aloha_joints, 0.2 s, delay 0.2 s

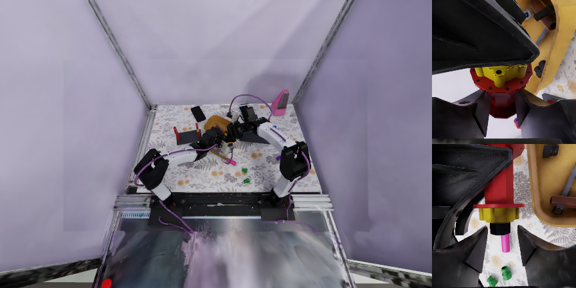R joints 24 100 79 -34 -37 -8, 333 -47 159, 18 74 -65, 74 -54 -40, 45. L joints -44 94 53 15 -8 86, 379 14 164, 73 -53 -44, -35 26 -90, 34. Camera -174 11 958, 51 2 -86, 1 -100 -2
[-0.775, 1.637, 0.919, 0.254, -0.134, 1.500, 0.39, 0.413, 1.737, 1.373, -0.589, -0.644, -0.134, 0.52]

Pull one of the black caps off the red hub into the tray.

[-0.775, 1.637, 0.919, 0.254, -0.134, 1.500, 0.00, 0.415, 1.744, 1.397, -0.599, -0.650, -0.125, 0.51]
